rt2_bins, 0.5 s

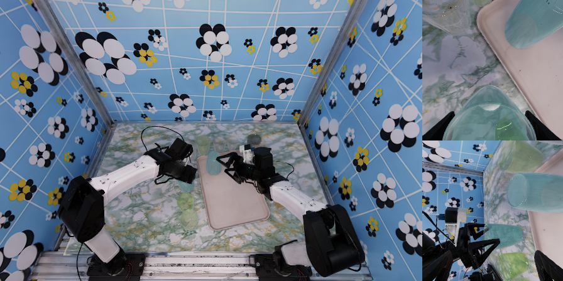R 330 -94 177, 46 81 -36, -3 -39 -92, 91. L 322 69 117, 32 -21 -93, -37 -93 8, 78. Camera -112 -50 876, 63 1 -77, 0 -100 -1

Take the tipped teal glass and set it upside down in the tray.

0 116 124 138 180 137 121 1 128 124 145 60 145 139 154
